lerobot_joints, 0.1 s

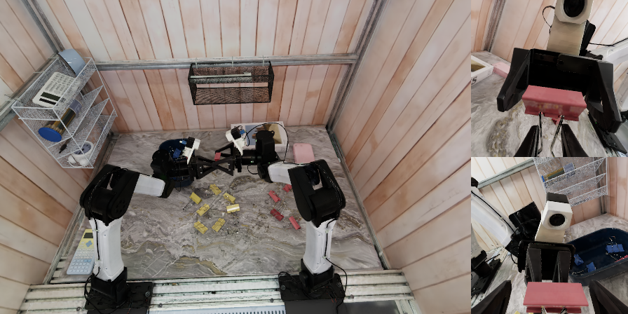R joints 18 111 64 38 -68 11, 392 -14 206, 6 100 -6, 94 -8 -34, 80. L joints -20 122 59 70 67 -37, 382 -2 177, 4 -100 5, -87 -1 49, 21. Camera -142 -72 857, 64 -1 -77, -4 -100 -2
{"right_j1.pos": 18.2, "right_j2.pos": 111.4, "right_j3.pos": 63.8, "right_j4.pos": 38.3, "right_j5.pos": -68.1, "right_j6.pos": 11.0, "right_grip.pos": 90, "left_j1.pos": -20.1, "left_j2.pos": 121.5, "left_j3.pos": 59.4, "left_j4.pos": 70.3, "left_j5.pos": 66.6, "left_j6.pos": -36.5, "left_grip.pos": 24}

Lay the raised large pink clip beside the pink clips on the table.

{"right_j1.pos": 18.3, "right_j2.pos": 111.5, "right_j3.pos": 63.8, "right_j4.pos": 38.4, "right_j5.pos": -67.4, "right_j6.pos": 11.0, "right_grip.pos": 86, "left_j1.pos": -20.1, "left_j2.pos": 121.5, "left_j3.pos": 59.4, "left_j4.pos": 70.3, "left_j5.pos": 66.6, "left_j6.pos": -36.5, "left_grip.pos": 7}
